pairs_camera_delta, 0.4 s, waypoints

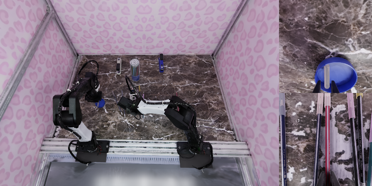R -38 94 1027, -5 0 100, 100 -8 5, 6. L -291 55 1037, 2 45 89, 100 2 -3, 15. Camera 963, -2 -49 -87

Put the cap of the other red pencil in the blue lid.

R: position x=-7 y=-23 z=-28 rotation rx=+3.3 ry=-3.7 rz=+2.0 grip=-6 | L: grip=-1
